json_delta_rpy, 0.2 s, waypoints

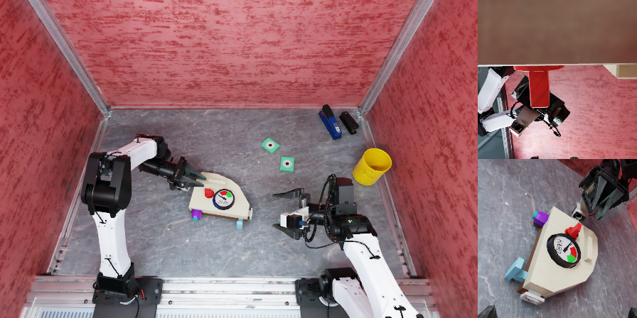R 194 -141 187, 23 91 -35, 83 1 55, 80. L 315 93 132, -26 -95 -18, 96 -27 3, 21. Camera -83 -38 924, 52 1 -85, 1 -100 -1

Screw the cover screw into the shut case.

{"right": {"position": {"x": 0.1, "y": 0.0, "z": 0.2}}, "left": {"position": {"x": -7.3, "y": 5.6, "z": -2.5}, "rotation": {"roll": 7.3, "pitch": -1.3, "yaw": -6.1}}}
